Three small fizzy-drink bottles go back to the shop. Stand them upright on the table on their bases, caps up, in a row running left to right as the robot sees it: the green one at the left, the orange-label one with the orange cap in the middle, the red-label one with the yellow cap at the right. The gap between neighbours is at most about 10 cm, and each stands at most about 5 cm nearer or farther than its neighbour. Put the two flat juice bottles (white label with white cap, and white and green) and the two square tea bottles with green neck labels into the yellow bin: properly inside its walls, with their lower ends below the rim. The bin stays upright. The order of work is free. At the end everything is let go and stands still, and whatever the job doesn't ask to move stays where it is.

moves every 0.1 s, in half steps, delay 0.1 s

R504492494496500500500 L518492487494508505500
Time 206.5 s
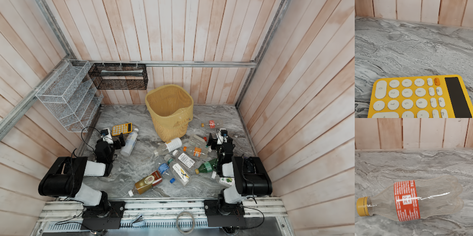C551 R560692376507517598600499493094 L400695377487522597599495515094

R508486488489502501500 L538486473486516513500
R511468477483504501500 L567474454478528524500
R518460472477506502500 L588474437470540534500
R524464467466506503500 L602490421458552546500
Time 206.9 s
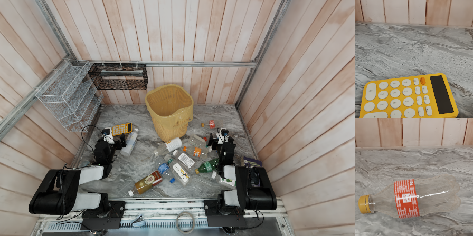C551 R560690374507520598600499493094 L405690374491523597600499509094

R526478461455508503500 L608502414450558554500
R526490451445508506500 L620504407448570564500
R524492443440508508500 L625506398447580571500
R526488433438510509500 L622506388452588577500
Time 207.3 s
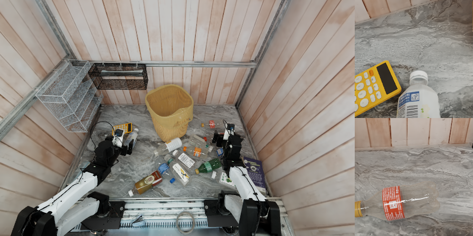C551 R565676370512531594599499488094 L427682361516539591594522473094

R526484428437510512500 L620504383459592578500
R520488429442510512500 L614498381467598577500
R516490431446510512500 L613492383474600576500
R509502443457506511500 L611488387480602575500
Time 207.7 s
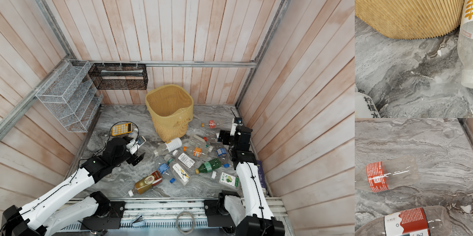C551 R570668363516552584598498483094 L450678345539562568557542429094

R507510453465506510500 L609480388485604573500
R502514466476504509500 L605476389491604570495
R499508478485502507500 L603472390494604567495
R499498487494500505500 L598472393496600563500
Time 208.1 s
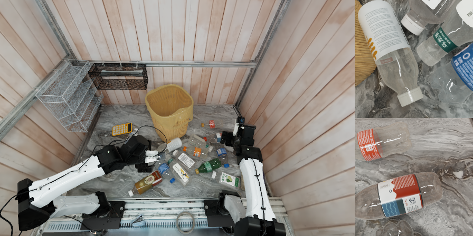C551 R571668358516565574598498480094 L469674330544579543503547412092

R499490494 L591474396497598559500
R499486498 L569478411498582552500
R500484500 L550484422497570546500
R501486502 L521492442495552537500
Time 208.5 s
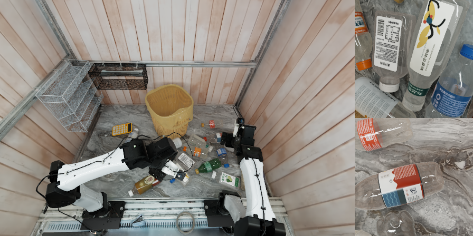C551 R571669356515568572598499481094 L491667314537591522445540427090

R501492502 L507496457496538530500
L489500472495522522500
L484502481496514515500
L484502485496508511500
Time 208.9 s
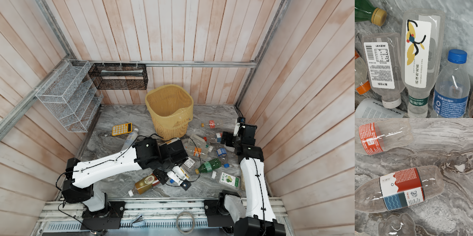C551 R571668357514567572598500481094 L494666309529594516429532438090

L490500489496506506500
L493498490495504504500
L496498491497504503500
L498498492
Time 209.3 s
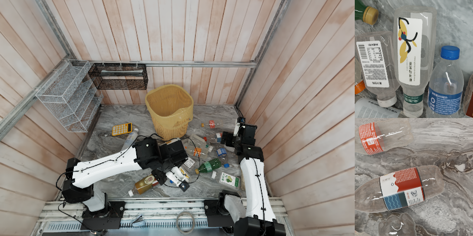C551 R571668357514567572598500480094 L493666309527595515427530439090

L499502494
L500502496
hold
hold
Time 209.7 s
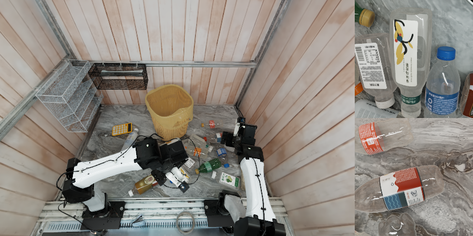C551 R571668357514567572598500480094 L493666308526596514426529439090

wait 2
L521530501501500511500
L539562504504498522500
L561610509508496540500
L568642514513494551500
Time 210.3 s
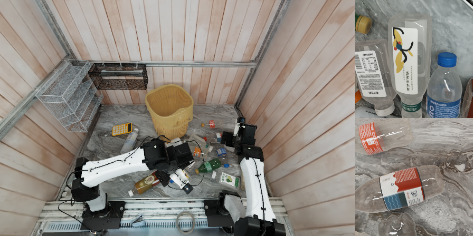C551 R571668357514567572598500480094 L497672307520597513423523441090

L564654523516492554500
L551652529517492551500
L518630534516492539500
L493612536513492529500
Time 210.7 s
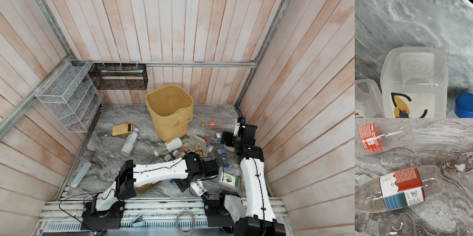C551 R571668357514567572598500480094 L511699308494599516419505442090

L474584534510494517500
L478574532510494508500
L479566532509496505500
L487552533507496501500
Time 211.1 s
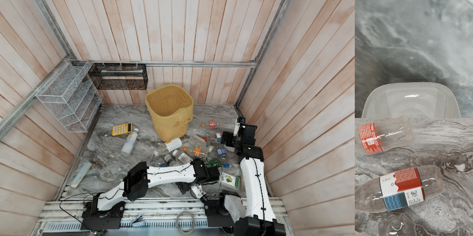C551 R571668357514567572598500480094 L509713310484597518419498441090

L492528530506496499500
L494514525506496499500
L490508520505498502500
L485506516504498505500
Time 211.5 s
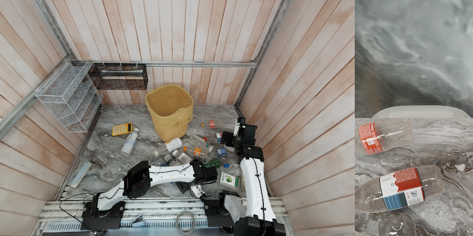C551 R571668357514567572598500480094 L510718312486597519420500440090

L481506516505498506500
L481506516505498506500
L483504515504498505495
L490498511503498503495
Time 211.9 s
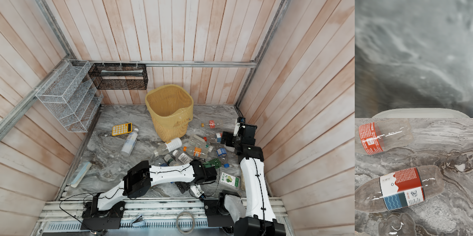C551 R571668357514567572598500480094 L509719313484597520420500440089

L496494506503500501490
L501492502502500499490
L501494497499500498490
L501494497499500498490
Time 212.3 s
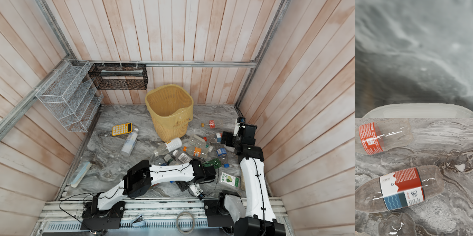C551 R571668357514567572598500480094 L508719314483596521420499439076

L501494497499500498490
L501494497499500498490
L501494497499500498490
L501494497499500498490
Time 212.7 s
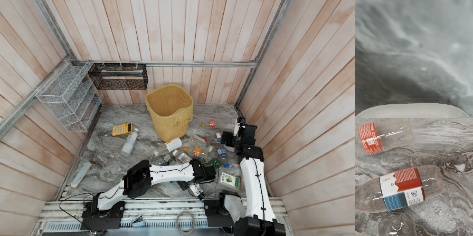C551 R571668357514567572598500480094 L508719314483596521420499439063

L501494497499500498490
L501494497499500498490
L501494497499500498495
L502494499499500498495
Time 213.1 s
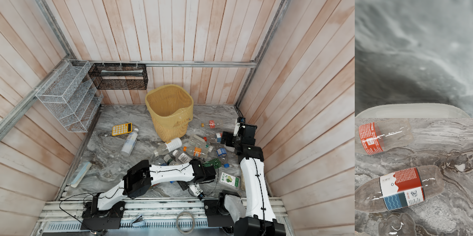C551 R571668357514567572598500480094 L508719314483596521420499439060

L502464499500500500495
L502436499500500500505
L502396499503500492500
L499370498505500487500
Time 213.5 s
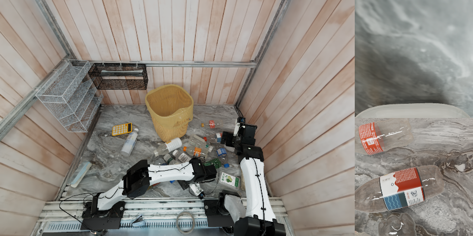C551 R571668357514567572598500480094 L508714315484596522420500439060

L492380497505500487500
L495400498505500487500
L495450498504500494500
L496484500
